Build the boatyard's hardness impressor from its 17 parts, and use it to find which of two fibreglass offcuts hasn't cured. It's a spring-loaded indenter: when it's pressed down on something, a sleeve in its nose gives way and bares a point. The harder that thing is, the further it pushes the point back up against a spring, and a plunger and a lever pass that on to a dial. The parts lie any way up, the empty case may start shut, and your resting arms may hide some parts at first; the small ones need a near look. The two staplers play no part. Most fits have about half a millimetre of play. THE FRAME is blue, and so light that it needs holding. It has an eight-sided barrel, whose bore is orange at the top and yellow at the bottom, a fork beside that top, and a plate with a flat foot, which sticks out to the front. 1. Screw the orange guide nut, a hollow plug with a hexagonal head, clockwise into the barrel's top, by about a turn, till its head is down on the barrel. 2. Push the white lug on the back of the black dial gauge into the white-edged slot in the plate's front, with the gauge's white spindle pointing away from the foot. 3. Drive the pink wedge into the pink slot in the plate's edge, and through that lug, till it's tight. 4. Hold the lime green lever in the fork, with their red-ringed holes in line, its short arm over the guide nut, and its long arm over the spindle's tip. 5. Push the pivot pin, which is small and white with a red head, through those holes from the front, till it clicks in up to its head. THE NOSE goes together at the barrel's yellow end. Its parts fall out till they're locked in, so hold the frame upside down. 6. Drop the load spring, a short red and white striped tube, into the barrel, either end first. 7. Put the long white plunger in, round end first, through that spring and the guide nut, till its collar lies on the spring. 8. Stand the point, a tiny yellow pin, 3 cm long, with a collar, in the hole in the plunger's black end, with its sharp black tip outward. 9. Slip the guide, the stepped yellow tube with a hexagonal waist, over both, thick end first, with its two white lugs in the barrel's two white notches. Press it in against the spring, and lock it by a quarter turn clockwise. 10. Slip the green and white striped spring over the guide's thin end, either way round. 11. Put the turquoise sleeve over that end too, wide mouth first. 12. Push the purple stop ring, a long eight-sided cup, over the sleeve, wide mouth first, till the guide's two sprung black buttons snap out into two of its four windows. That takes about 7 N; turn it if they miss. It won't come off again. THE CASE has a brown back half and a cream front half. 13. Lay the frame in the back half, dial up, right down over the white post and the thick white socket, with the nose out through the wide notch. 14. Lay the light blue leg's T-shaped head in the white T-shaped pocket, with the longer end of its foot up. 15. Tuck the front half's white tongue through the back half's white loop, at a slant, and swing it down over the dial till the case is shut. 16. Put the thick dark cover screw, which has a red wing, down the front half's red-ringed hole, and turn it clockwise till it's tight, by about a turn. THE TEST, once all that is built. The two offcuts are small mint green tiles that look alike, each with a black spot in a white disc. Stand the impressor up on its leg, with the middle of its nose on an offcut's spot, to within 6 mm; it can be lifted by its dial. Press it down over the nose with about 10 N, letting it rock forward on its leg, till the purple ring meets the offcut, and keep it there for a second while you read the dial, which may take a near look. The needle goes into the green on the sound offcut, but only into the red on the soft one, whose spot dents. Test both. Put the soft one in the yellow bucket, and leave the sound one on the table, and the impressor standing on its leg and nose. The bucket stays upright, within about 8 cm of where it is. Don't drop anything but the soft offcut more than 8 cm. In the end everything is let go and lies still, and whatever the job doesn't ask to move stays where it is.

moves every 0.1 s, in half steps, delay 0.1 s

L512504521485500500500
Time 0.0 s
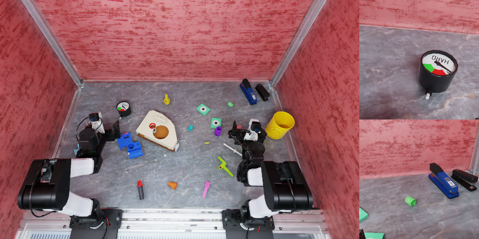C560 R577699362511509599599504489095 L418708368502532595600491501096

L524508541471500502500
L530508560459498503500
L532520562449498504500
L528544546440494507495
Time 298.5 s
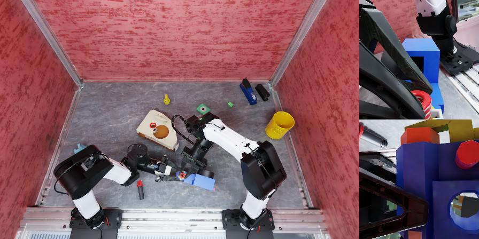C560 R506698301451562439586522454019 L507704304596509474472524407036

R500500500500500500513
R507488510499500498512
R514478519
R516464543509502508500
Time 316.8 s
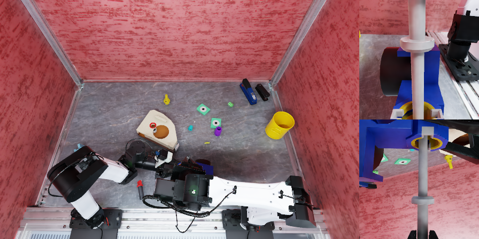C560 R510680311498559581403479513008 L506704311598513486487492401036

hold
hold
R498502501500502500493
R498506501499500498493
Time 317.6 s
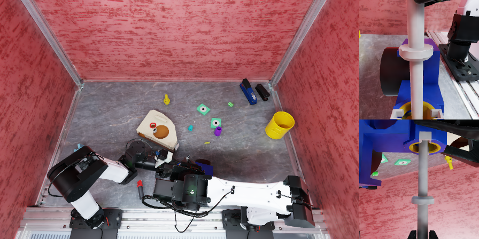C560 R510682311499559581403479514008 L506704311598513486487492401036

R496510501
R496510499501500502493
R498508499
R498512499
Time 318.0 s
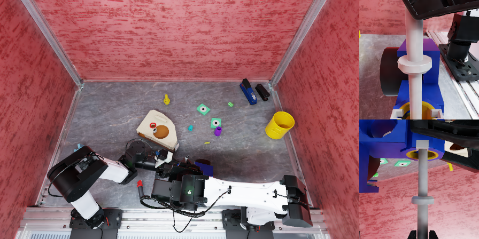C560 R509683312499559581403479514008 L506704311598513486487492401036

R498510499501498504493
R498514499
R498512499
hold
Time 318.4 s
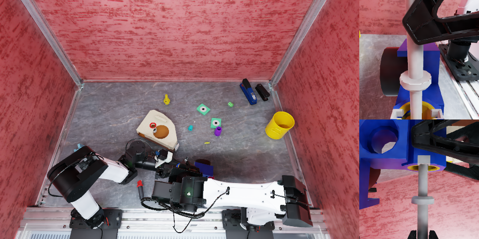C560 R509686311499559581403478514008 L506704311598513486487492401036

hold
R500496500
R500496500
R502496499
R502496499
R502496499
R502496499
R502496499
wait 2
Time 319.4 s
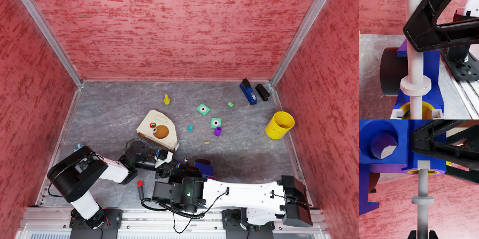C560 R508687311498558581403478514008 L506704311598513486487492401036

hold
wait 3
R498504501
R498506501
R498508501499502498493
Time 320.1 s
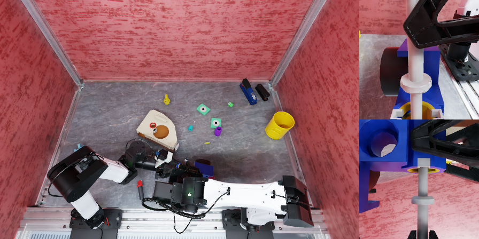C560 R509686311498558581404477514008 L506704311598513486487492401036

R496510499
R496512499
R494514500
R494514502
R496514501
R496514501
R496514501
R496512501
R496510501
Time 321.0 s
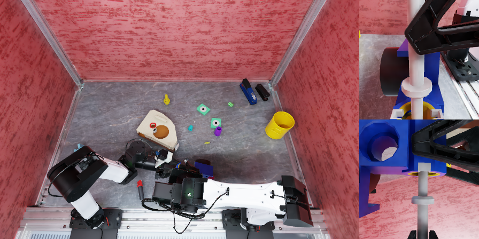C560 R508687311498558581403478514008 L506704311598513486487492401036

R498506501
hold
hold
hold
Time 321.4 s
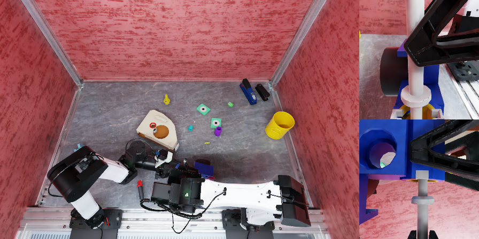C560 R508688311499558581403478514008 L506704311598513486487492401036

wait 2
R500504500
R498508501
R498510499
R498512499
R498512499
R498512499
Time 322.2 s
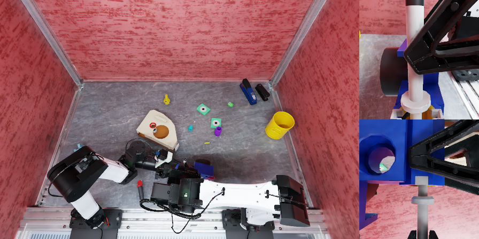C560 R507690311499558581404478515008 L506704311598513486487492401036

R498512499
R498512499
R498512499
R498512499
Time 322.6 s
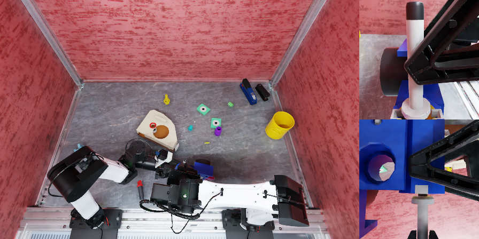C560 R507691311499558581404478515008 L506704311598513486487492401036

R498514499501500502493
R498514499
R498512499
R498510499
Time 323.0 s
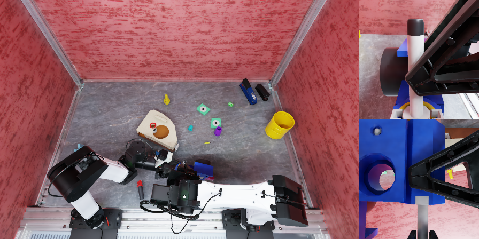C560 R507693311498558581404477515008 L506704311598513486487492401036

R498512499
R498512499
R498508499
R499506498
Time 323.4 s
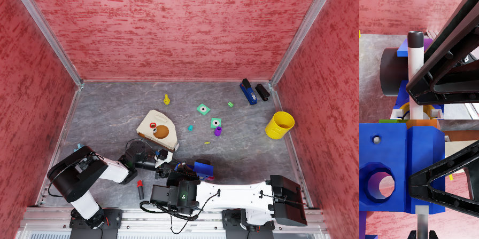C560 R506695311498558581404477515008 L506704311598513486487492401036

hold
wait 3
R500500500500500500514
R501498502500500500513
R501488489500500500511
